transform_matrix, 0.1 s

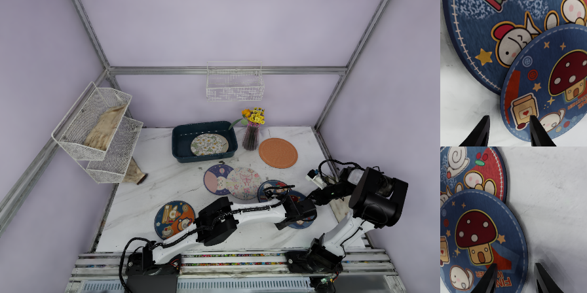R 254 -366 24, 14 51 -85, 52 -77 -37, 39. L 167 -220 31, 29 -21 -93, 42 -85 32, 39. Camera -131 58 877, 64 -1 -77, -2 -100 0
right matrix: 0.841 0.522 0.144 0.254 0.389 -0.767 0.510 -0.366 0.377 -0.373 -0.848 0.024; gripper: 0.039
left matrix: 0.860 0.420 0.290 0.167 0.485 -0.850 -0.207 -0.220 0.160 0.319 -0.934 0.031; gripper: 0.039

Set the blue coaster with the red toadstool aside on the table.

right matrix: 0.835 0.526 0.159 0.256 0.393 -0.774 0.496 -0.370 0.385 -0.352 -0.853 0.014; gripper: 0.038
left matrix: 0.858 0.422 0.294 0.168 0.488 -0.847 -0.208 -0.220 0.161 0.322 -0.933 0.016; gripper: 0.038
